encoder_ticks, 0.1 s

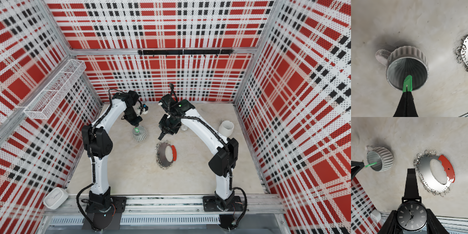R joints 40 108 115 -75 -9 65, 313 -8 231, 17 36 -92, -37 -84 -39, 40. L joints -14 125 122 -83 4 26, 420 185 137, 5 -9 -100, -65 -76 3, 1. Camera -127 -66 875, 64 0 -77, 0 -100 -1
2501,3278,3362,1192,1948,2793,40,1886,3471,3437,1103,2090,2343,1

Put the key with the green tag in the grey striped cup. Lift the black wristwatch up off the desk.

2501,3278,3362,1192,1948,2793,33,1893,3425,3323,1217,2098,2355,0
